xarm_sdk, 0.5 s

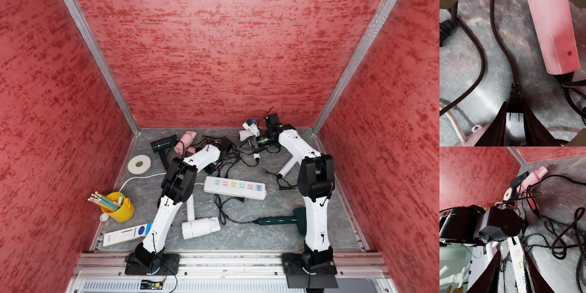R 460 -57 180, 0 90 -43, 58 -35 -74, 35. L 438 104 15, 22 30 -93, 75 -66 -3, 27. Camera -90 44 877, 62 0 -78, 0 -100 0
right.set_servo_cartesian([459.6, -56.6, 180.1, -120.0, -31.4, 16.8])
right.set_gripper_position(309)
left.set_servo_cartesian([437.8, 104.3, 14.5, -178.1, -21.6, 48.2])
left.set_gripper_position(237)

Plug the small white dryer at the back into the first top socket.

right.set_servo_cartesian([459.6, -56.6, 180.1, -120.0, -31.5, 16.9])
right.set_gripper_position(310)
left.set_servo_cartesian([421.4, 97.1, 59.3, -184.8, -25.6, 38.9])
left.set_gripper_position(4)
